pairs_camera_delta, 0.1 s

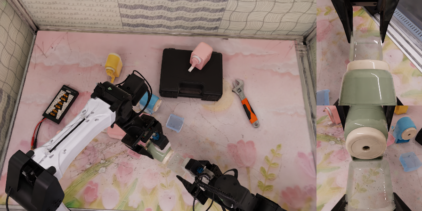R 82 191 742, -67 -28 68, 60 -75 28, 54. L -7 122 741, 58 65 50, -60 75 -28, 56. Camera 911, 0 -35 -94

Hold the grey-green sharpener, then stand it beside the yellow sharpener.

R: position x=+4 y=+9 z=+13 rotation rx=-1.6 ry=+1.9 rz=-1.1 grip=-41 | L: position x=+1 y=-1 z=-1 rotation rx=+0.0 ry=+0.8 rz=-0.4 grip=-41
